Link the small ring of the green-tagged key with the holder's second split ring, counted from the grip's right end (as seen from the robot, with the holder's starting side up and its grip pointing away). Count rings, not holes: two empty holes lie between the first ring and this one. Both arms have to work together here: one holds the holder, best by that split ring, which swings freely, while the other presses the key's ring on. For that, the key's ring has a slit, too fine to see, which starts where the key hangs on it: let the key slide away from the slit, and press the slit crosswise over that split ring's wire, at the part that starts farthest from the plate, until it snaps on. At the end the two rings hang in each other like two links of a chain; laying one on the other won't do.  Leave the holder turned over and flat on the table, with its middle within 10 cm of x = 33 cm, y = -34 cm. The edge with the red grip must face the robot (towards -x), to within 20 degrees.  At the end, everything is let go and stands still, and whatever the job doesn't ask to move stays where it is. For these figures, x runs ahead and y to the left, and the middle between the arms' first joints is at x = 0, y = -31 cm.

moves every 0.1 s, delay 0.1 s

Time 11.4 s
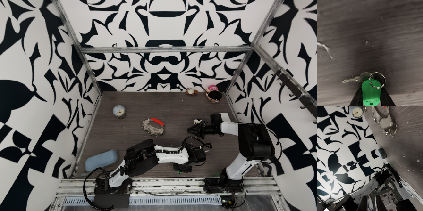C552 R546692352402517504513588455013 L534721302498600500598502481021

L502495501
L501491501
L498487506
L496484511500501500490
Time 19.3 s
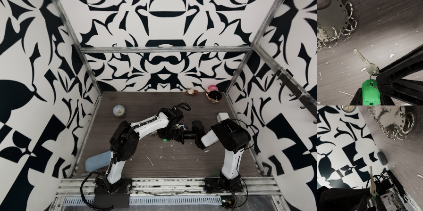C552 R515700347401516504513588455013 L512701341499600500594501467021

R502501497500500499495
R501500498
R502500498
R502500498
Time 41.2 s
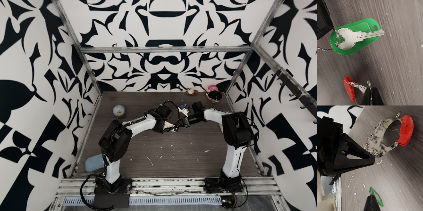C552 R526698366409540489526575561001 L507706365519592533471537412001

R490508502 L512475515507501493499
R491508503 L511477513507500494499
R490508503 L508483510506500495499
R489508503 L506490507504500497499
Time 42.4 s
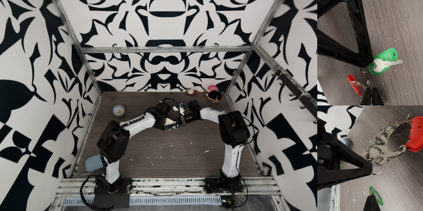C552 R520698368410541488526575561001 L511699369525588539473545415001

R498505500 L498503499
L499503499
L499503499
L499503499
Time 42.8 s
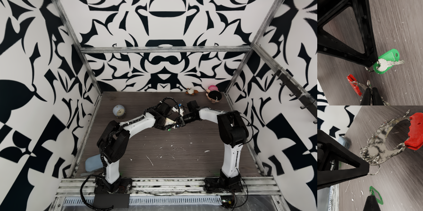C552 R520700368410543487527574561001 L511699369525588539472545415001

L499503499
L499503498
L499503498
L499503498
L499502499
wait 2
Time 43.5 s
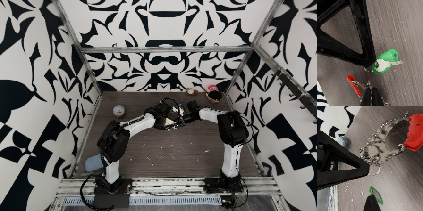C552 R520700368410543488527574561001 L511699368525589539472545415001

hold
R499500500
R497501501
R496502501
R494502501
R495501501
R496500501
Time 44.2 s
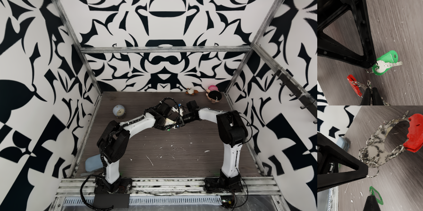C552 R519700369410543487527575561001 L511699368525589539472545415001

R497500502
R497500502
R497500501
R497499501
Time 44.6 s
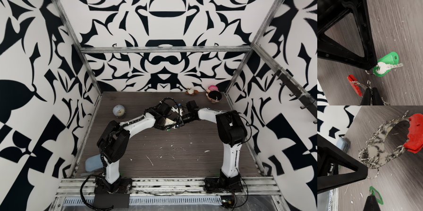C552 R518701369410543487527575561001 L510699369525589539472545415001

R498499501
R498498501
R499499501
R499499501
R499499501
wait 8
R499499501
R498498501
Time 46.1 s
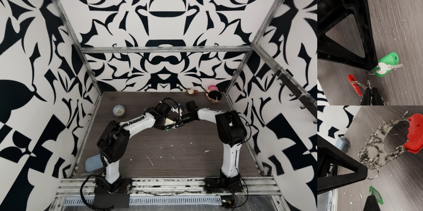C552 R518701369411543487527574561001 L510699369524589540473545415001

R496498502
R496498502
R497499503
R498499503
R499500502 L502500499
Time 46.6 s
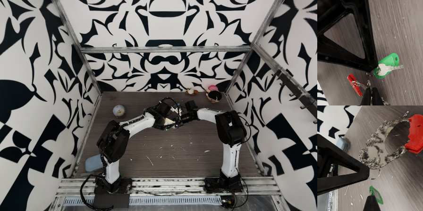C552 R517700369410543487527574561001 L509700369523589539473545415001

R499500502 L503500499
L503499500
R500503498 L503499501
R501504497497500499500 L502499502
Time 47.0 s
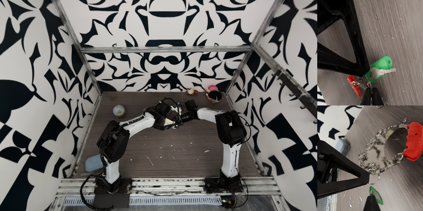C552 R516699371410542488526573563001 L509700368524589538473544414001

R501504497 L501499503
R502504498 L501499503
R502503497 L500499504
R502503497 L500499504
R502503497 L500499504
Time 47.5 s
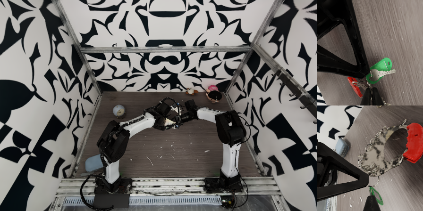C552 R516699370410542488526573563001 L510700368524589538472544414001

R502503498 L499499503
R501503498 L499498503
R501502499 L500498503
R501503499 L500498502
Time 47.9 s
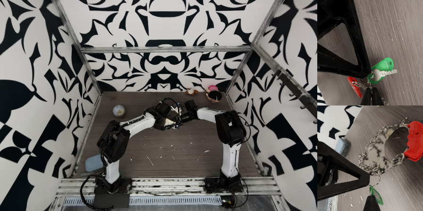C552 R516700370410542488526574562001 L510700368524589538472544415001

R501502499 L500498502
R501502499 L500498502
R501502499 L500498502
R501502499 L500498502
R500502499 L500498502
R500502499 L500499502
R501502500
R501502500
R500500500
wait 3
R501499501
R501498501
R501497501
R500497501
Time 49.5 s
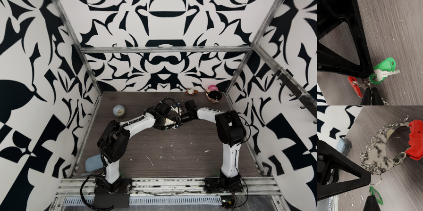C552 R516699370410542487526575561001 L510700368524589539472545415001

R500496501
R501496502 L499501498
R500494503503500501500 L497502495497500501499
R498491504504499503500 L496504494496500502499
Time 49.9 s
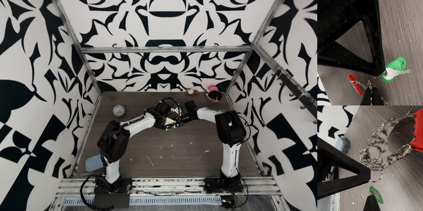C552 R517701369411544486529576559001 L511699370526587541474548416001

R497490504504499504500 L496504493496500502499
R497490504505499504500 L496504493496500502499
R497489504505499504500 L497503494497500502499
R497489504505499504500 L497502496
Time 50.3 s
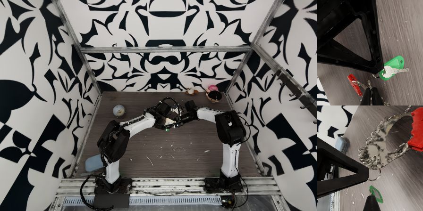C552 R517701369412544486529576558001 L510699369525588540473546416001

R497490504504499504500 L499501498
R497490503504499503500
R497490503504499503500
R497491502503499503500 L502499499
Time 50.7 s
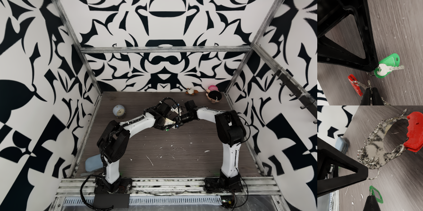C552 R517701369411544487529575559001 L509700369523589540473545415001

R498491502503499503500 L502499499
R498492502502499502500 L502500499
R499493502 L503500498
R499495502 L503500499
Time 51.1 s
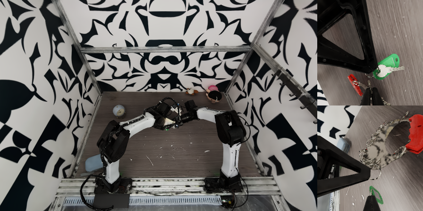C552 R516700369410542486526576560001 L509700369523589539473545415001

R501497501 L503500499
L502500500
R502501498
R501501498
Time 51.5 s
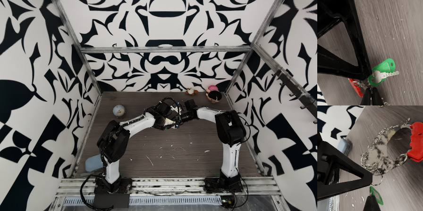C552 R516698370410541487525574562001 L510700369524589538473544415001

R501501498
R501502499
R501502499
R501502500
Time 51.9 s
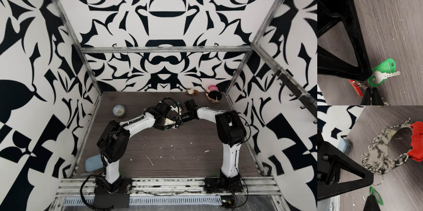C552 R516698370410541486525575562001 L510700368524589538473544415001

hold
hold
hold
hold
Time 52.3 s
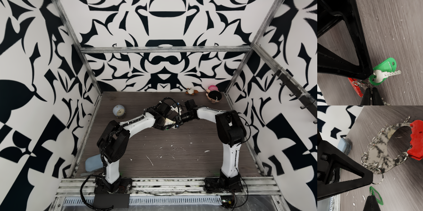C552 R516699369410542486526575561001 L510700368524589538473544415001

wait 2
R500501500
R499501499
R499502498
R499503498
R499503498
R499504497
R499505496
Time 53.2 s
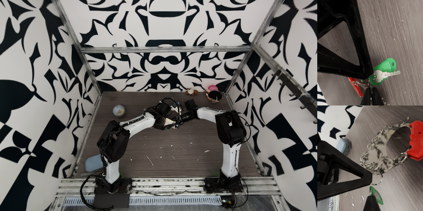C552 R516699370410542487526574562001 L510700369525589539473545415001

R499506494
R499506494
R499506494
R499505495
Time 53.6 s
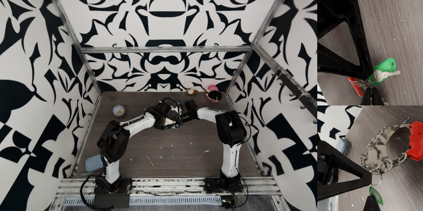C552 R516699370410542488526574562001 L510700369524589539473545415001

R499505494
R499505494
R499504495
R500503497
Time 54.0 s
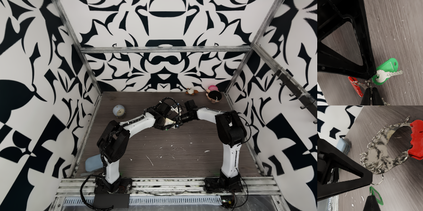C552 R516699369410542487526574562001 L510699369524589539473545415001

R501502499
hold
hold
hold
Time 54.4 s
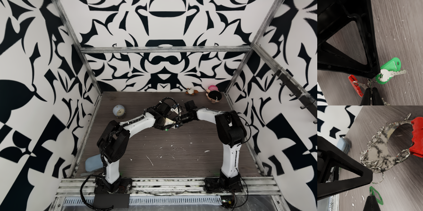C552 R516700368410542487526575561001 L510699369524589539473545415001

R500501501
R501501501
R501502502
R501502502
R501503502
R500503502
R500504503
R500504503
R501504504
R501505504
R500505503
R500505503
R500505503
R500505503
R500505503
R500505502
R500505501
R500503501 L499501498
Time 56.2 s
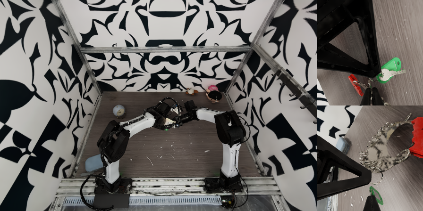C552 R516701369410542487526574562001 L510699369524588540473546415001

L499501497
L498502497
L498502497
L498502497
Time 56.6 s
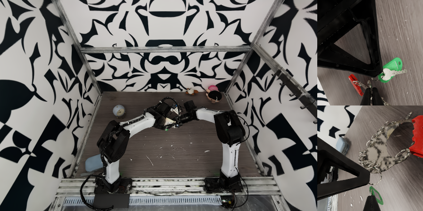C552 R515701369410542486526575561001 L510699370525588540473546415001

L499502497
L498502497
L499501497
L499502497
L499501498
L499501498
L499501498
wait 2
R503499499
R504498497
R507499496
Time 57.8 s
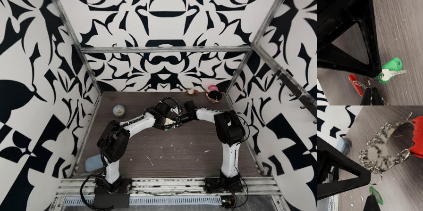C552 R515701369410542486525575561001 L510699369524589540473545415001

R509499495
R512500495
R514500494
R513498498501498501500
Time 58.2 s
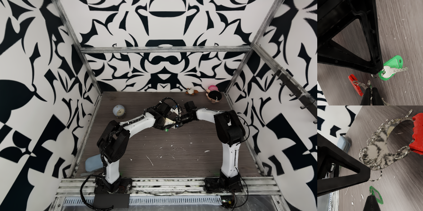C552 R517702368410542486525575561001 L509700368523589538473544414001

R508497496501494503500 L503497504
R502496495501490504500 L504496505503500498499
R500498495500488506500 L505496505503500498499
R501499493498487506500 L505496505503500498499
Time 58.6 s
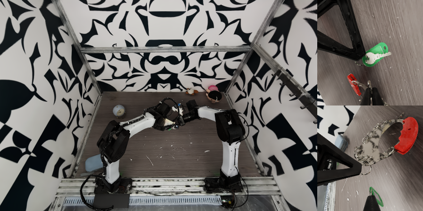C552 R520702371411543485524573564001 L509700368522590537472542414001

R502497491496487507500 L504497505502500498499
R502495489496487508500 L503497505
R503493488495487508500 L502498504
R501492486494490507500 L501498503
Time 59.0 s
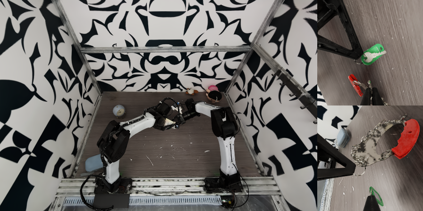C552 R520704374412541475514572568001 L509700368523589538473544414001

R498491485494494506500 L501499502
R497489484493497505500
R494489487494498504500
R494489489495499504500
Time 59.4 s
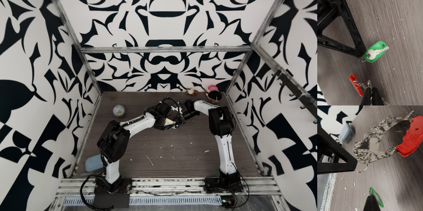C552 R521704373413539470508572568001 L510700368524589539473544415001

R495490491495499504500
R496490492495500504500
R495490491495499504500
R495490491495499504500
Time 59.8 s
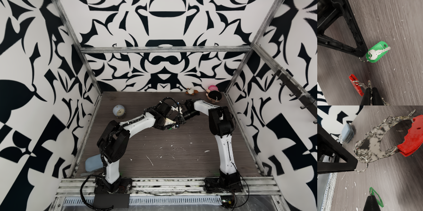C552 R521704373413538470508573568001 L510699369524589539473545415001

R496491493496500503500
R497493494497500502500
R497495496
R499497496
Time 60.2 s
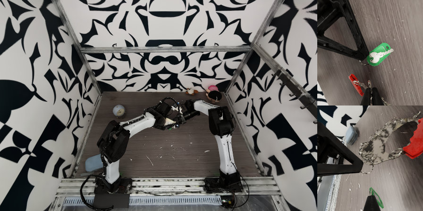C552 R520703372412535469506575566001 L510699369524589539473545415001

R500498497
R501498498
R500498500
R500497501
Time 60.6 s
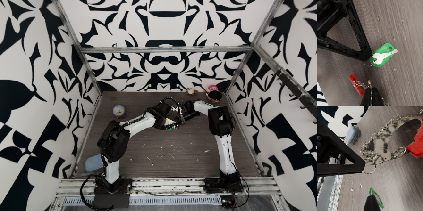C552 R520703371412534468506577564001 L510699369524589539473545415001

R500496501
R500497501
R500497501
hold
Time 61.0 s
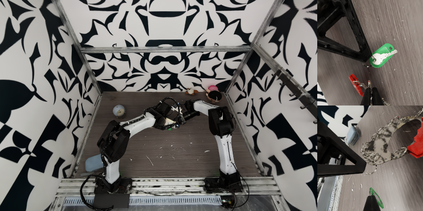C552 R520702371412534468506577564001 L510699369524589539473545415001

hold
hold
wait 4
R499502500
R499502499
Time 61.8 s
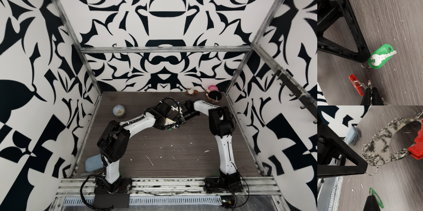C552 R520702371411534468506576565001 L510699369524589539473545415001

R498502499
R498501499
R497500499
R497500499
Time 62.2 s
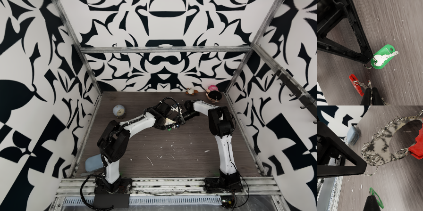C552 R519702370412534468506576564001 L510699369524589539473545415001

R498499500
hold
hold
hold
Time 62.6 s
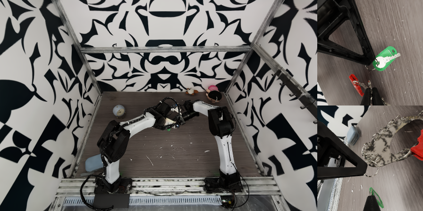C552 R518703370412534468506576564001 L510699369524589539473545415001

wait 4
R500500501
R499500501
R499500501
R498500501
R497499501
R497499501
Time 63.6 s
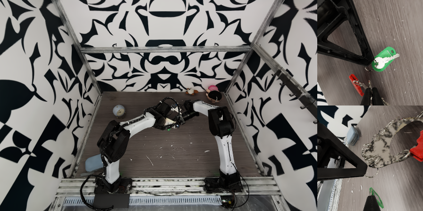C552 R518702370412534468506576564001 L510699369524589539473545415001

R497499501
R497499501
R497499502
R497499502
